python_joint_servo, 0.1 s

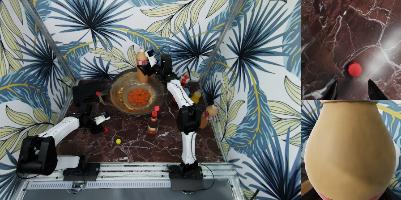R joints 17 122 118 -5 -37 -5, 560 -23 351, 57 81 -13, 82 -58 -1, 66. L joints -3 75 39 -38 17 48, 249 239 57, 23 -32 -92, -80 -60 1, 47. Camera -128 -67 902, 59 -2 -81, 2 -100 4
right.servo_j([0.291, 2.132, 2.063, -0.086, -0.646, -0.091])
right.gripper.move(0.066)
left.servo_j([-0.055, 1.315, 0.685, -0.667, 0.305, 0.844])
left.gripper.move(0.047)

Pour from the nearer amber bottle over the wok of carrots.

right.gripper.move(0.026)
left.servo_j([-0.059, 1.317, 0.677, -0.653, 0.305, 0.832])
left.gripper.move(0.048)
